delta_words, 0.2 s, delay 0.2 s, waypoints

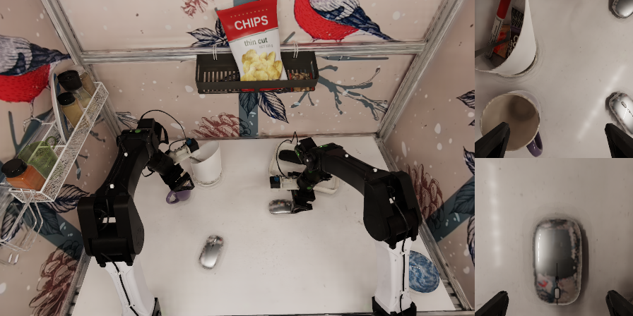R 171 808 495, -33 94 -3, -3 2 100, 84. L -185 700 515, 43 89 18, 56 -10 -82, 86. Camera 871, -2 76 65, 100 2 0

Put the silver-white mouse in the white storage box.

R left 15 down 40 near 3 tipaway 1 open 1 L away 1 tipaway 0 open 1
